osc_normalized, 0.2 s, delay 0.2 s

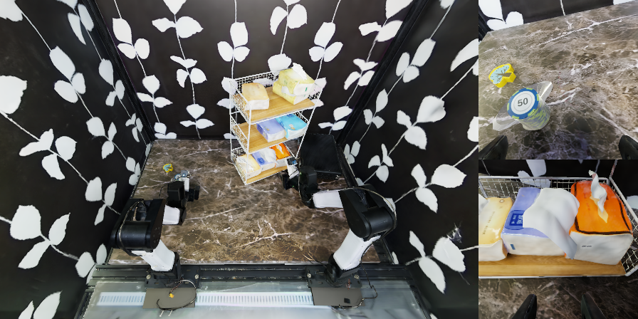R 436 -168 88, 83 35 -44, 39 -92 0, 40. L 379 314 60, 87 8 -48, -1 -98 -18, 95. Camera -128 66 870, 64 -1 -77, 0 -100 1

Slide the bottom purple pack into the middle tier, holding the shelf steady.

[0.004, 0.030, 0.007, 0.013, -0.029, 0.015, 0.15, 0.000, 0.000, 0.000, 0.000, 0.000, 0.000, -1.00]
